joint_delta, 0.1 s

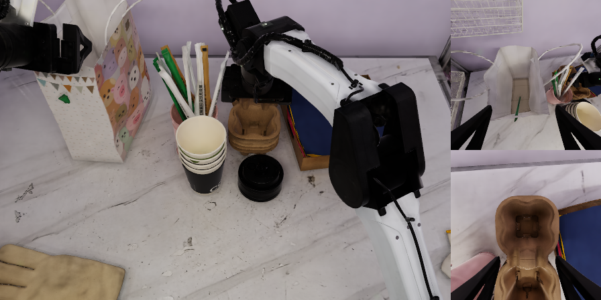R joints 27 137 127 -56 13 28, 512 -79 103, 46 -3 -89, -5 -100 1, 85. L joints -5 82 82 -36 8 4, 422 243 307, 79 -21 -57, -23 -97 3, 92. Camera -104 -30 722, 61 2 -79, 2 -100 -1

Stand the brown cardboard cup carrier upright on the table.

R499502486510494500499 L508408402558595543501
